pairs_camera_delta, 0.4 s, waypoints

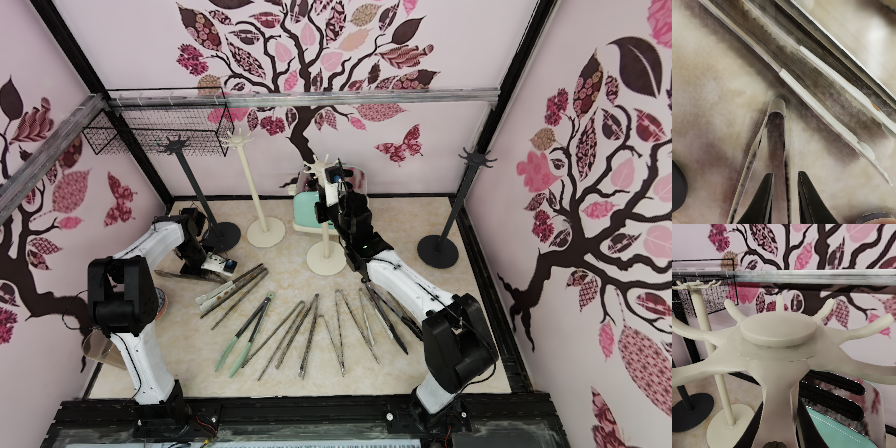R -34 -97 784, -42 -69 59, 91 -34 26, 19. L -403 159 956, 2 64 77, -16 76 -63, 19. Camera 883, -2 -64 -77

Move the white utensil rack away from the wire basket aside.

R: position x=+0 y=+3 z=+5 rotation rx=-0.6 ry=+0.6 rz=-0.5 grip=+27 | L: position x=+0 y=+0 z=+0 grip=-1
